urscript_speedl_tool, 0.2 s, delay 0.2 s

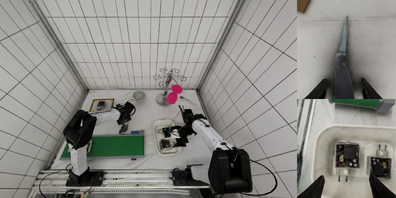R 152 698 247, -47 88 -9, -17 1 99, 77. L -208 785 446, -21 89 39, 89 1 46, 52. Camera 800, 0 76 65, 100 0 0

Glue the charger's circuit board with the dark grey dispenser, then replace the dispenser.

speedl(in_tool([0.000, 0.000, 0.000, 0.00, 0.00, 0.00]), a=5) # right
rq_move(43) # right
speedl(in_tool([-0.001, -0.003, 0.002, 0.00, 0.00, 0.00]), a=5) # left
rq_move(116) # left
